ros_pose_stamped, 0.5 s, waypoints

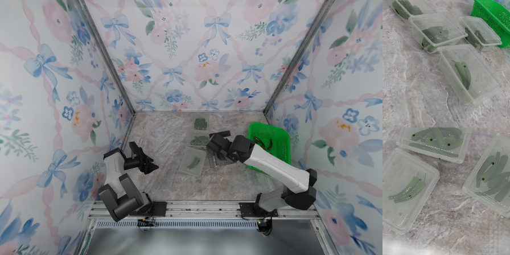R 171 -77 221, 44 9 -89, 21 -98 1, 74. L 203 281 128, 45 -79 -41, -70 -60 38, 74. Camera -126 59 886, 62 1 -78, 1 -100 -1
right_pose: {position: {x: 0.1707, y: -0.0772, z: 0.2210}, orientation: {x: -0.967, y: -0.105, z: -0.231, w: 0.020}}
right_gripper: {position: 0.0740}
left_pose: {position: {x: 0.2035, y: 0.2808, z: 0.1280}, orientation: {x: 0.800, y: -0.257, z: 0.398, w: 0.367}}
left_gripper: {position: 0.0740}

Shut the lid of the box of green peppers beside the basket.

finished: true
